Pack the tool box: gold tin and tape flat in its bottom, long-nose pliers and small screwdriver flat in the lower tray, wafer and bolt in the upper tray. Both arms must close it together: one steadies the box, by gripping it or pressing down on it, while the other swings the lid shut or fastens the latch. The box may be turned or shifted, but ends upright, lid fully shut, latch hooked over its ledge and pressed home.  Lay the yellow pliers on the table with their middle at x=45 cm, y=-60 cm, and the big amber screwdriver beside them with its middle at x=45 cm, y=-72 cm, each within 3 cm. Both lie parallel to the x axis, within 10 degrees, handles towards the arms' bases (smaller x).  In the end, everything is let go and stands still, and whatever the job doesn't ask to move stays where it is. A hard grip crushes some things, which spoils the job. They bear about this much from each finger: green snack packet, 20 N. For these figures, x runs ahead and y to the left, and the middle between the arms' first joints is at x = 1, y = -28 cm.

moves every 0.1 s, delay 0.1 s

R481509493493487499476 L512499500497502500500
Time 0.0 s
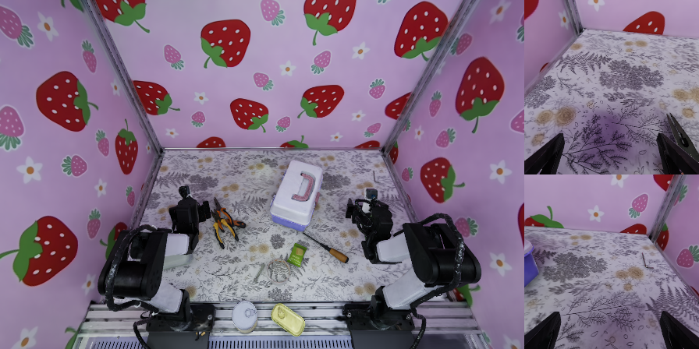C551 R599699379513528595599487490093 L432704376473548584596505527092

R463518487486473497476 L525498499494503499500
R445518479484460497488 L543490504494506499500
R435516472484452498500 L553477510496507498500
R431514469486448501500 L561469514498509498500
R429512468488447503500 L566468513497510498500
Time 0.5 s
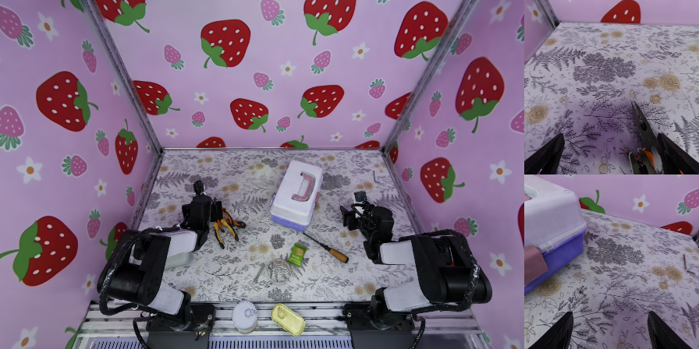C551 R585702374481541589595485527070 L447703377483554582599506516092

R433509472492450506500 L570469512495511499500
R437507473495453508500 L572470513495511499500
R449511478495462509500 L573475513493511500500
R459512482495470508500 L572480511492511501500
R472505487497480506500 L572481510492512502500
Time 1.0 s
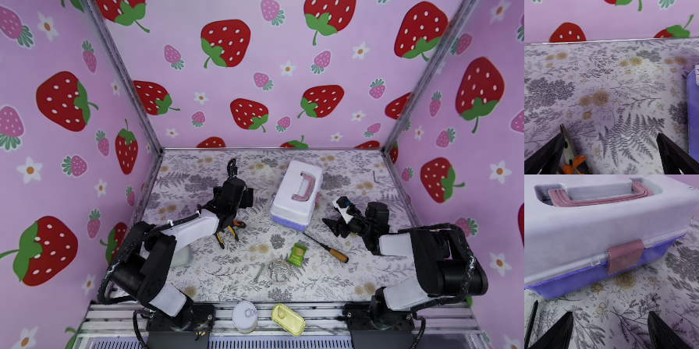C551 R565707367438545563569495572070 L480689384503556583600503495092

R482500490499488504500 L573479510492512501500
R490497493499493503500 L574482510493513501500
R493499494499495503500 L576486510493513501500
R494499495498496503500 L569493509494513501500
R494499495499496502500 L564498508494512501500
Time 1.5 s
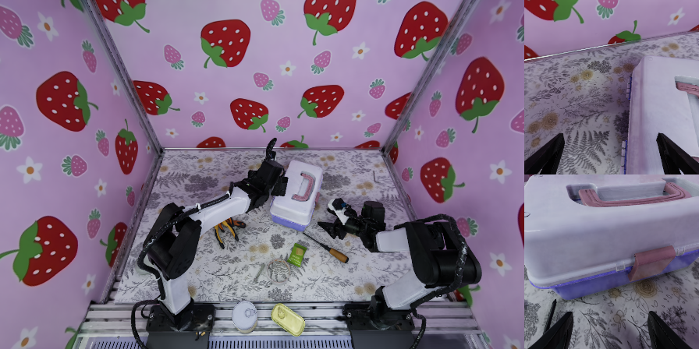C551 R560708365430544556561498579070 L512680391518561577597502476092

R495500496499497502500 L550504507496509500500
R497500498 L541506506497507500500
R498501499 L524505502498505500500
L513500501
L506496500
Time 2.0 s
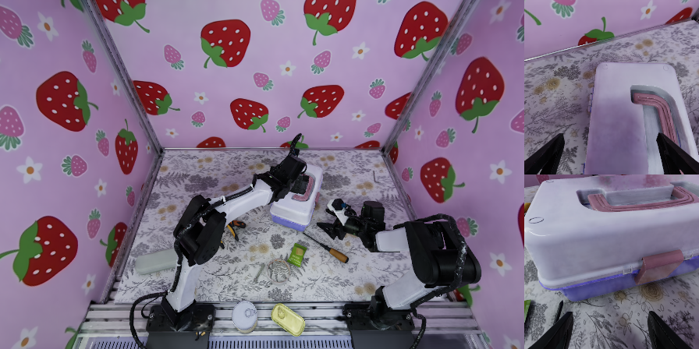C551 R559707364427543553559499581070 L529683394525565572594501466092

L505493501
L505492502
L505492502
L505493502
L503498501
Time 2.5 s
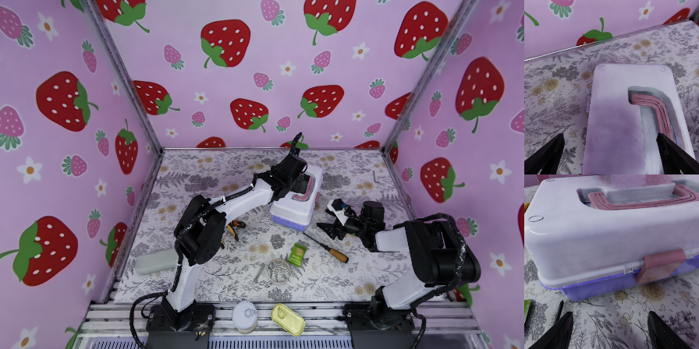C551 R559707364427543553559500581070 L530682394526564572594500466092

L502501500
L501503499
L501502499
hold
hold
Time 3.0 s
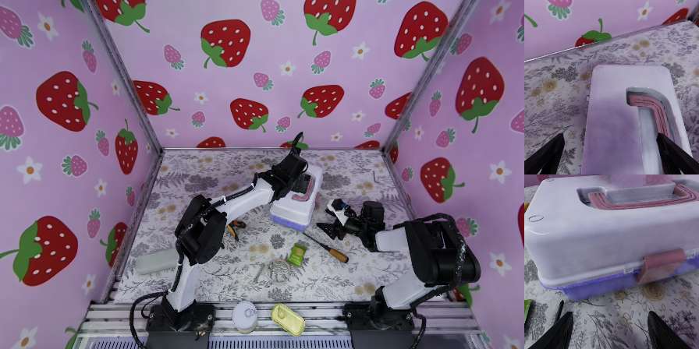C551 R559708364427543553559500581070 L531682394526564572594500465092

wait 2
L502510503502500499500
L504520505503500497500
L502532503501500499500
L499542500499500501500
L499531500
L499516500
L500504501
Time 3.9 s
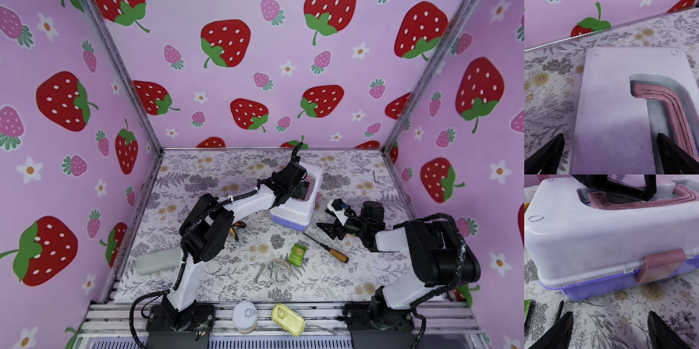C551 R559708364427543553559500581070 L531692395526565571594501465092

L499505500
L498506499500499500494
L498506499500499500494
L498505499500499500488
L498504500500499500488
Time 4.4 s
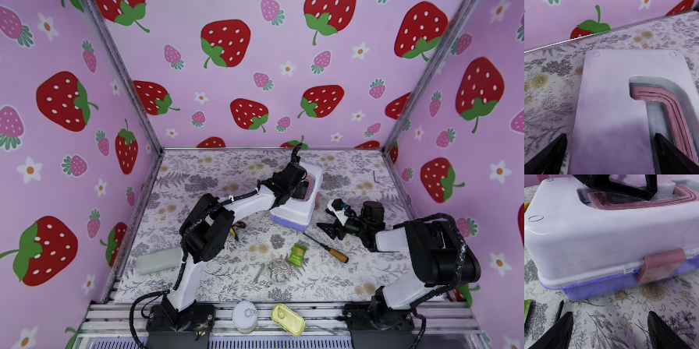C551 R559708364427543553559500581070 L531692395527564572594500465085

L498504499499499500488
L498504499499500501488
L499504498499500501490
L499504498499500501494
L498503498499500501494
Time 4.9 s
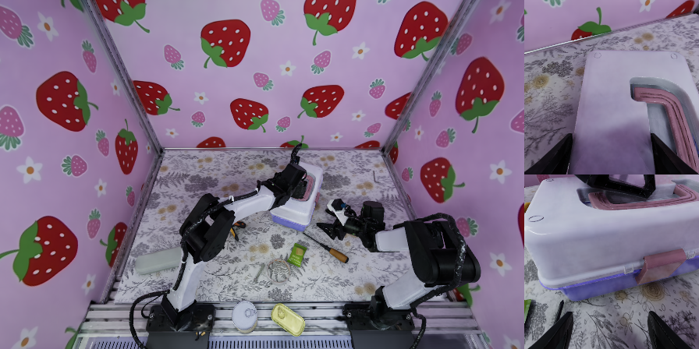C551 R559708364427543553559500581070 L531693395527563573594500465075

L499503498499500501494
L498503498499500501504
L498503498
L498503498
L498501495499509501500
L497498491500518500500
L493498487500523501500
L490499484499526502500
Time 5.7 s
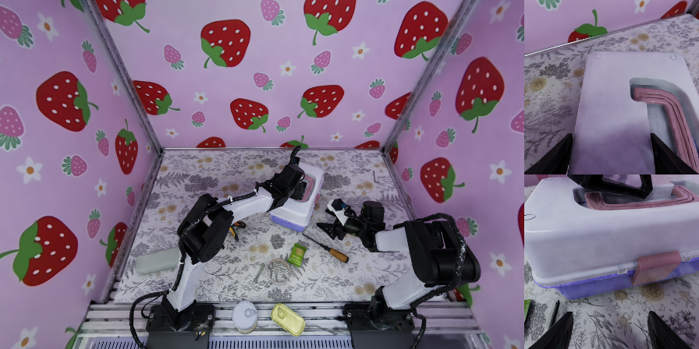C551 R559708364427543553559500581070 L531692394532562572591500460075

L486500486498523502500
L484501486497519503500
L489501488497514502500
L494501490497510502500
L496508489495505504500
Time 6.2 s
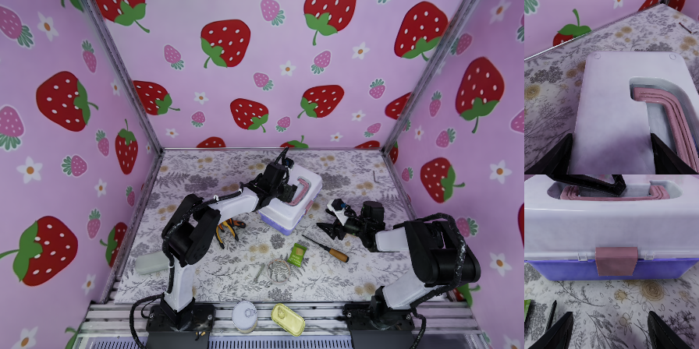C551 R559707364427543553559500581070 L526692392545562565582500443075

L495515486492502506500
L495515486492502506500
L493514488492501506500
L492514489492501506500
L492514489492501506500
L492514489492501506500
L492514489492501506500
L492514489492501506500
L492514489492501506500
L492514489493501505500
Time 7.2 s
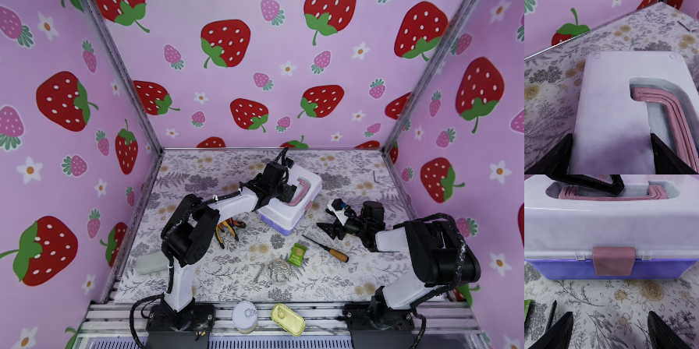C551 R559707364427543553559500581070 L525692392545562564581500442075

L493513490494501505500
L494513491494501504500
L495512492495501504500
L495512494496501503500
L496512494496501503500
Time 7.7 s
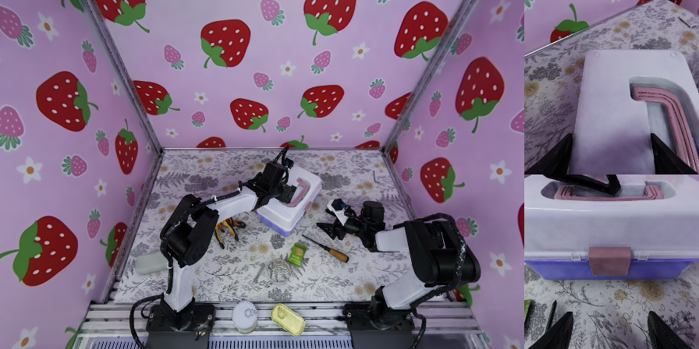C551 R559707364427543553559500581070 L525692391545564562581500442075

L496512494496501503500
R492501509500501500500 L497512494496501503500
R484502519501502500500 L497512494496501503500
R478504524 L497512494496501503500
R478503526502502501500 L497512494496501503500
R482502523502503501500 L497512494496501503500
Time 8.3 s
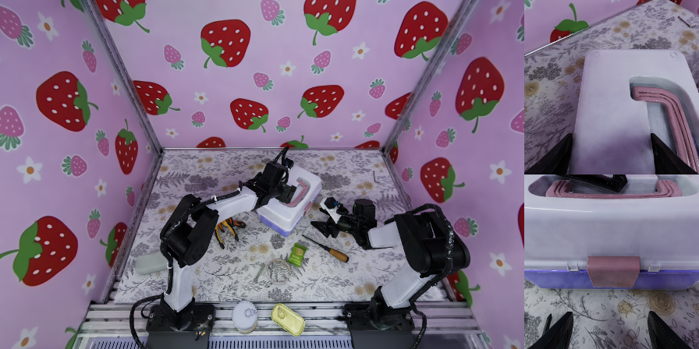C551 R553710367427544552558500582070 L525692390545564562581500441075

R484502520502503501500 L497512494496501503500
R486503517502502501500 L497512494496501503500
R486504515501501500500 L496512494496501503500
R492502512 L496512494496500503500
R496498508 L497512494496501503500
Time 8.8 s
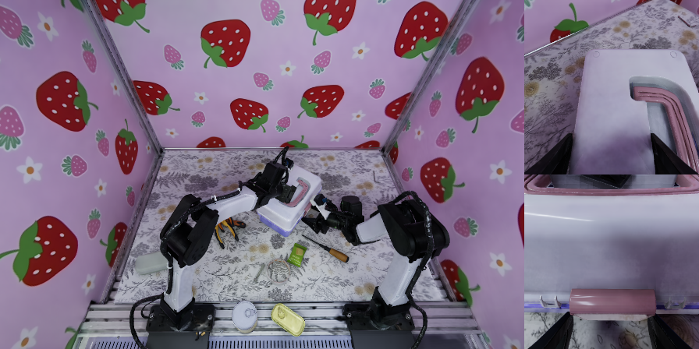C551 R546714373426545551557501582070 L525693390545564562581500441075

R500497505 L497512494496501503500
R500496505 L496512495496500503500
R500496504502501501494 L497512495496500503500
R500496504502501501494 L497512495496500503500
R499497504502500501488 L496512495496500503500
